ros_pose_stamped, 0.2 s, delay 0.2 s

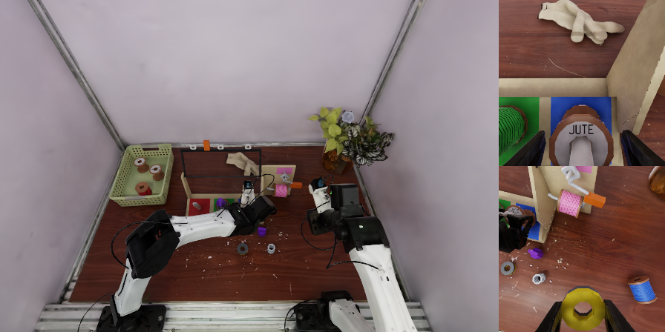R 239 -265 227, 56 15 -81, 25 -97 -1, 39. L 358 -60 87, 75 -2 -66, -1 -100 2, 73. Camera -112 -68 900, 63 0 -77, -1 -100 -1
right_pose: {position: {x: 0.2393, y: -0.2647, z: 0.2268}, orientation: {x: -0.944, y: -0.120, z: -0.304, w: 0.042}}
right_gripper: {position: 0.0388}
left_pose: {position: {x: 0.3585, y: -0.0604, z: 0.0870}, orientation: {x: 0.910, y: 0.000, z: 0.414, w: 0.008}}
left_gripper: {position: 0.0727}

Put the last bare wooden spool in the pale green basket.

right_pose: {position: {x: 0.2392, y: -0.2647, z: 0.2267}, orientation: {x: -0.944, y: -0.120, z: -0.303, w: 0.043}}
right_gripper: {position: 0.0000}
left_pose: {position: {x: 0.3578, y: -0.0590, z: 0.0800}, orientation: {x: 0.913, y: -0.003, z: 0.407, w: 0.001}}
left_gripper: {position: 0.0741}
